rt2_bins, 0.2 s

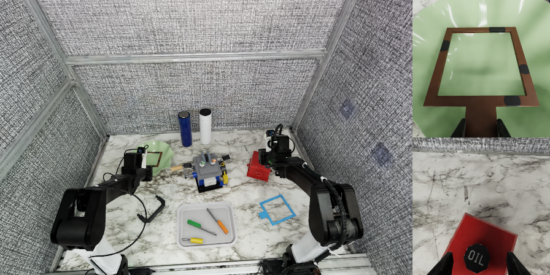R 446 -298 146, 75 1 -66, 2 -100 1, 51. L 430 273 78, 70 -2 -72, -6 -100 -3, 27. Camera -124 6 885, 68 -3 -73, -5 -100 -1

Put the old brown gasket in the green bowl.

0 128 128 128 128 128 128 112 128 128 128 128 128 127 255
